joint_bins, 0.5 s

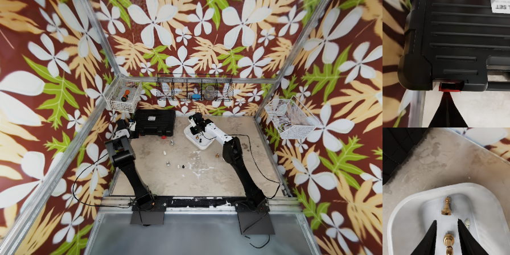R joints 32 150 138 -46 0 0, 526 37 57, 44 29 -85, 54 -84 0, 39. L joints 27 123 88 -23 15 21, 484 506 56, 58 1 -82, 3 -100 1, 0. Camera -116 66 895, 63 -1 -78, 0 -100 1

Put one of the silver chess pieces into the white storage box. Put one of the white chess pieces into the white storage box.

129 117 142 103 134 136 128 128 99 94 125 128 134 127
